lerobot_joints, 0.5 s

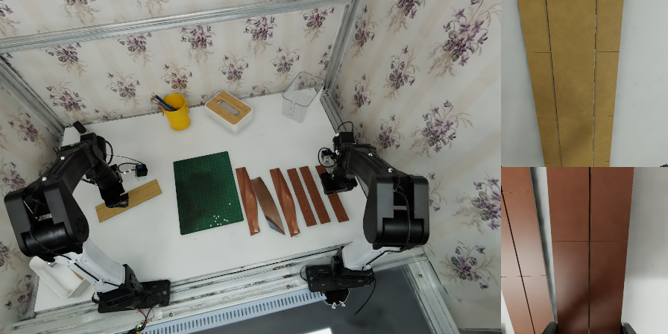R joints -8 94 55 -50 0 -14, 268 -337 46, 3 -1 -100, 12 -99 1, 35. L joints 12 105 73 -59 0 78, 315 373 66, -1 0 -100, -91 -41 1, 87. Camera -96 -36 877, 50 -3 -86, -9 -100 -1
{"right_j1.pos": -7.8, "right_j2.pos": 94.2, "right_j3.pos": 54.7, "right_j4.pos": -49.6, "right_j5.pos": 0.4, "right_j6.pos": -13.8, "right_grip.pos": 39, "left_j1.pos": 12.3, "left_j2.pos": 104.7, "left_j3.pos": 72.9, "left_j4.pos": -58.9, "left_j5.pos": -0.2, "left_j6.pos": 78.4, "left_grip.pos": 98}

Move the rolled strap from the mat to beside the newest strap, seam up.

{"right_j1.pos": -9.5, "right_j2.pos": 93.3, "right_j3.pos": 53.4, "right_j4.pos": -43.6, "right_j5.pos": -0.9, "right_j6.pos": -17.8, "right_grip.pos": 34, "left_j1.pos": 12.3, "left_j2.pos": 104.7, "left_j3.pos": 72.9, "left_j4.pos": -58.9, "left_j5.pos": -0.2, "left_j6.pos": 78.4, "left_grip.pos": 99}
